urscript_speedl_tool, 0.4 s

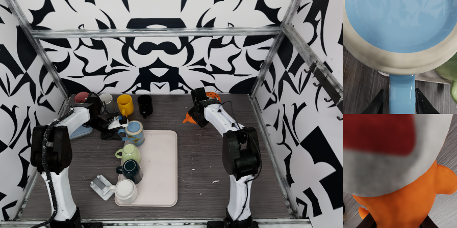R 136 797 605, 2 89 46, 69 32 -65, 52. L -257 838 531, 56 83 5, 11 -1 -99, 44. Camera 897, 0 78 62, 100 0 0

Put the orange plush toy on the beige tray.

speedl(in_tool([-0.087, 0.009, -0.032, 0.04, -0.05, -0.20]), a=5) # right
rq_move(225) # right
speedl(in_tool([0.000, 0.000, 0.001, 0.00, 0.00, 0.00]), a=5) # left
rq_move(136) # left
